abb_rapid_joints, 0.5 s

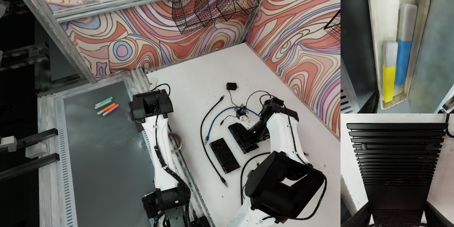R joints 40 131 107 -67 0 -50, 339 -24 27, 0 -1 -100, 100 -1 0, 76. L joints -99 124 92 -57 24 -13, -132 -92 25, -42 5 -91, -91 -8 41, 56. Camera -62 -102 710, 18 44 -88, 92 -38 0
T_ROB_R: MoveAbsJ [39.5,131.1,107.3,-66.7,0.4,-49.7], vmax, fine, tool0;
T_ROB_R: g_MoveTo 75.5;
T_ROB_L: MoveAbsJ [-98.8,123.9,91.5,-56.6,24.3,-12.8], vmax, fine, tool0;
T_ROB_L: g_MoveTo 55.8;

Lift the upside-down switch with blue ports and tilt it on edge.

T_ROB_R: MoveAbsJ [39.5,131.3,109.4,-71.4,0.3,-49.7], vmax, fine, tool0;
T_ROB_R: g_MoveTo 54.7;
T_ROB_L: MoveAbsJ [-98.0,122.1,90.7,-56.1,20.3,-9.6], vmax, fine, tool0;
T_ROB_L: g_MoveTo 43.2;
